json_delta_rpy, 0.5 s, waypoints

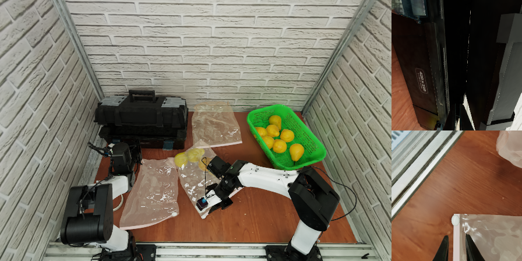R 157 5 56, -34 45 -83, 80 59 0, 21. L 422 324 145, 95 -1 -30, 30 -1 95, 4. Camera -120 64 895, 63 0 -78, 0 -100 1

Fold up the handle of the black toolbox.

{"right": {"position": {"x": 0.1, "y": -0.1, "z": 0.1}, "rotation": {"roll": 0.1, "pitch": 0.0, "yaw": 0.0}}, "left": {"position": {"x": 31.4, "y": -2.2, "z": -5.1}, "rotation": {"roll": -0.1, "pitch": -2.3, "yaw": -0.5}, "grip": 0.03}}
